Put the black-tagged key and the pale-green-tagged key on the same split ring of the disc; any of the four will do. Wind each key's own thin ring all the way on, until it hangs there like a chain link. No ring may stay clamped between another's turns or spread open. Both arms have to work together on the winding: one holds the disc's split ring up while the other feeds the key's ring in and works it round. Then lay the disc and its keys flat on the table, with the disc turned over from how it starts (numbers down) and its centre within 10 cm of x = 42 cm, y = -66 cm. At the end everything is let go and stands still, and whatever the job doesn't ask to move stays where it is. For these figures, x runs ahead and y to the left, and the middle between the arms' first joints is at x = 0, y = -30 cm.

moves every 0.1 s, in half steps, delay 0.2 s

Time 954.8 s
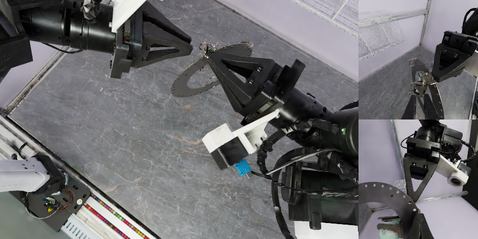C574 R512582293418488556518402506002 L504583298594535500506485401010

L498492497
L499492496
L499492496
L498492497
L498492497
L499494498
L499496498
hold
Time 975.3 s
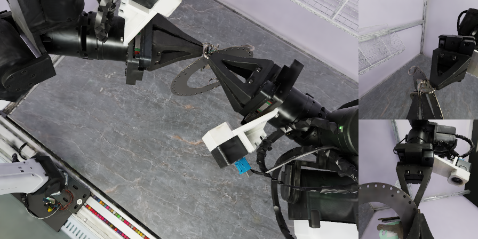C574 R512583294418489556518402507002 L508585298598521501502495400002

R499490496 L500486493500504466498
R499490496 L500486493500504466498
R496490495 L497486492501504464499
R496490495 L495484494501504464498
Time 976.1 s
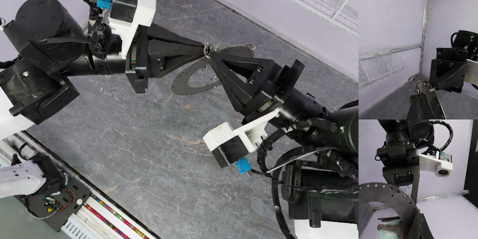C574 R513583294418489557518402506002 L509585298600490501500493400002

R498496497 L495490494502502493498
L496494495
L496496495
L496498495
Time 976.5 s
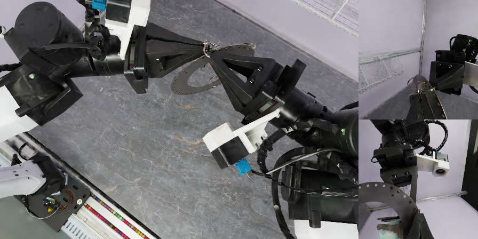C574 R512582293418488556518402504001 L509584298599486500499494400002

L496498495
L496498498
L496498498
L496498498
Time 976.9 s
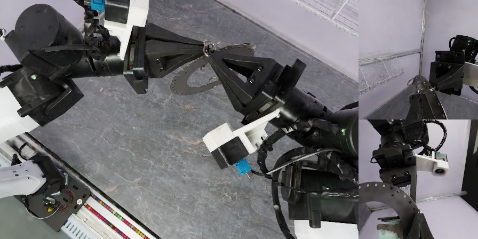C574 R512582293418488556518402504001 L509584297599484500499494400002

L496498498
L496496498
L499496498
L499496498
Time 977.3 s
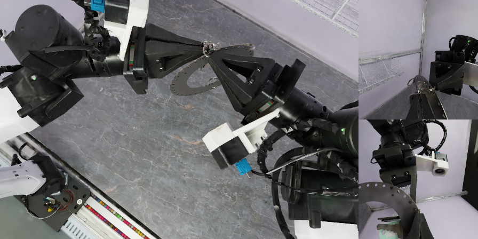C574 R512582293418488556518402505001 L509584297599484500499494400002

L499496498
L499496498
hold
L500496500500500493499
L500496500501502487498
L500494500500504480498
L501492502501506477498
L501488502501506474498
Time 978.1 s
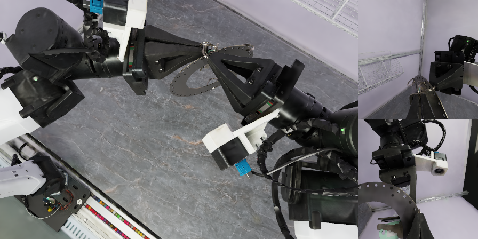C574 R512582293418489556518402506001 L508584297598482500499494400002

R504498502 L502488503500508473498
R504500502 L501486502502508472498
L501484502502508472498
L500484500502508472499
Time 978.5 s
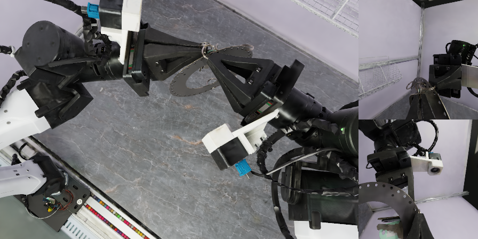C574 R512582293418489556518402506001 L509585297597474498496493400002

L500484500500508470498
L497484500500508470499
L497484500499506471498
L496482498498506470499
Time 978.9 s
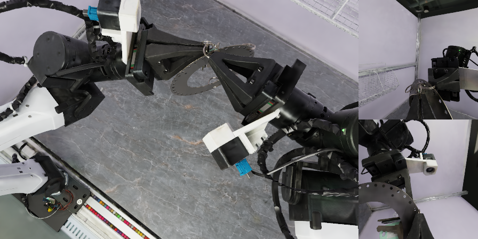C574 R512582293418488556518402505001 L509584298592463494491494401002

L496482498498506470499
L496482498497504475498
R498504501 L496484498496502481498
R498506501 L494486499497500485498
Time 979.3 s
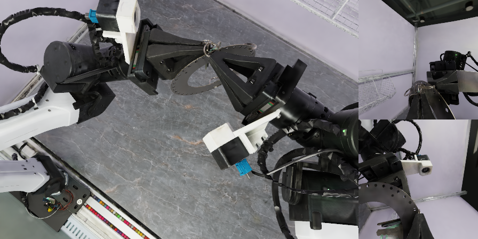C574 R512582293418488556518402504001 L510584298589454491487495401002

R498506501 L496486501496498488498
R500508503 L497488502497498490498
R500508503 L497488502497498490498
R500508503 L497488502499498491498
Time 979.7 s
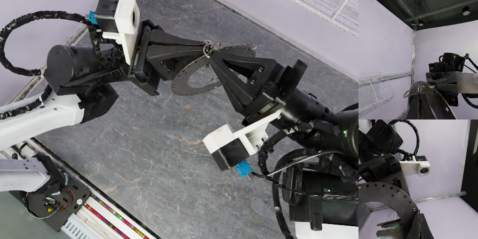C574 R512581293418488556518402504001 L509583297586451490485495401002

R501510504 L497490502500498493498
R501510504 L498492504
R499510506 L498492504
R499510506 L498492504
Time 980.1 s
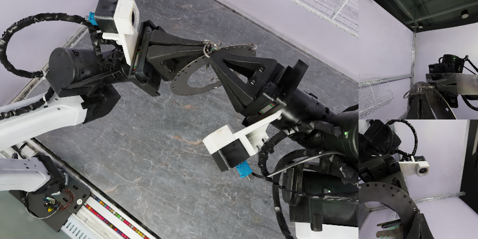C574 R512581292418487556517402503001 L510583297585448490485495401002

R499510506 L498492504
R499510506 L498494504
R499510506 L498494504
R499510506 L497494502
R500508503 L497494502
R500508503 L498494504
R500508503 L498494504
R500508503 L497494502
